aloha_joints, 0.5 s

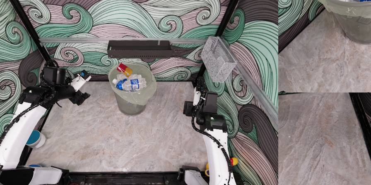R joints -8 59 64 -47 -1 -1, 298 -348 278, 75 -10 -66, -13 -99 0, 68. L joints -12 78 93 -57 5 33, 351 205 346, 70 -26 -67, -61 -71 -35, 81. Camera -128 -64 881, 65 -1 -76, -1 -100 1
[-0.213, 1.366, 1.620, -1.001, 0.093, 0.576, 0.86, -0.145, 1.030, 1.122, -0.824, -0.010, -0.016, 0.73]

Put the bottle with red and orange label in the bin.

[0.134, 1.042, 1.152, -0.826, 0.029, 0.056, 1.00, -0.145, 1.030, 1.122, -0.824, -0.010, -0.016, 0.73]
